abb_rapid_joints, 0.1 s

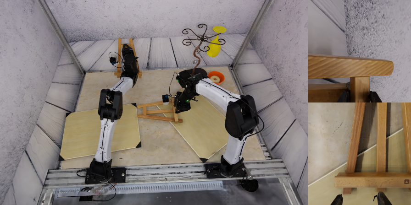R joints 27 108 87 -62 -19 -62, 316 -82 121, -3 34 -94, 100 0 -3, 41. L joints -15 147 120 37 -31 -88, 698 206 258, 95 27 17, -18 0 98, 23. Camera -149 44 891, 56 0 -83, -4 -100 -2
T_ROB_R: MoveAbsJ [27.3,107.6,87.3,-62.5,-19.4,-61.7], vmax, fine, tool0;
T_ROB_R: g_MoveTo 41.4;
T_ROB_L: MoveAbsJ [-14.8,146.9,119.7,37.1,-31.5,-88.0], vmax, fine, tool0;
T_ROB_L: g_MoveTo 22.9;

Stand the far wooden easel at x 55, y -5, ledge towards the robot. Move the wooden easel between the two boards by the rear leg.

T_ROB_R: MoveAbsJ [27.1,106.6,87.3,-62.0,-20.3,-61.9], vmax, fine, tool0;
T_ROB_R: g_MoveTo 42.3;
T_ROB_L: MoveAbsJ [-15.0,146.7,119.6,37.1,-31.3,-88.0], vmax, fine, tool0;
T_ROB_L: g_MoveTo 0.0;
